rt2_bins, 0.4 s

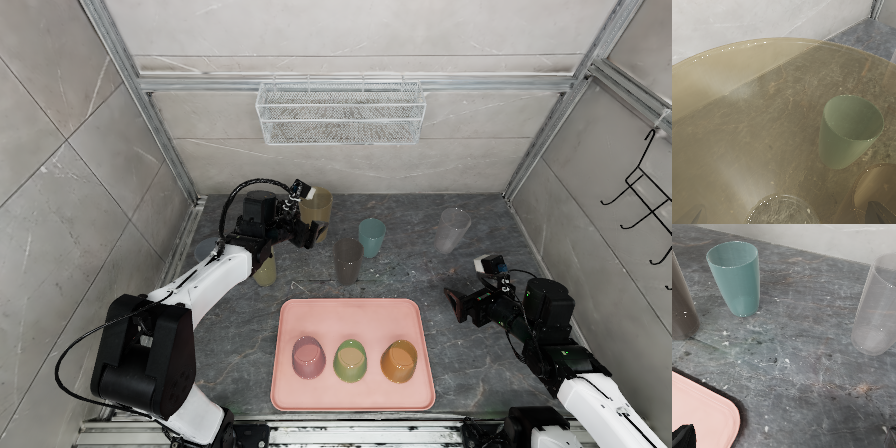R 290 -237 173, 81 37 -45, 42 -91 -1, 92. L 458 123 218, 67 -60 -44, -66 -75 1, 76. Camera -46 64 800, 64 0 -77, 0 -100 0

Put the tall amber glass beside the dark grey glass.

0 128 128 128 128 128 128 0 103 139 106 129 127 169 159
